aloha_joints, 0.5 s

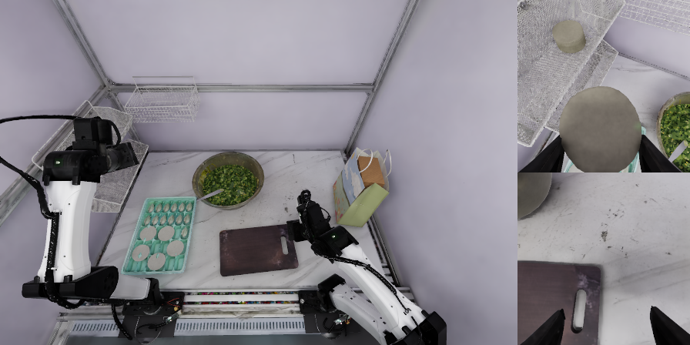R joints 27 48 40 -44 12 13, 226 -217 140, 61 11 -78, 18 -98 0, 79. L joints 1 82 114 -76 -20 -15, 328 365 393, 68 34 -65, 43 -90 -2, 63. Camera -131 -60 876, 64 -1 -77, -1 -100 0
[0.021, 1.433, 1.998, -1.325, -0.345, -0.269, 0.68, 0.467, 0.842, 0.697, -0.771, 0.202, 0.227, 0.86]

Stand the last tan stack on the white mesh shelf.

[0.239, 1.582, 2.221, -1.358, -0.171, -0.132, 0.65, 0.467, 0.842, 0.697, -0.771, 0.202, 0.227, 0.86]
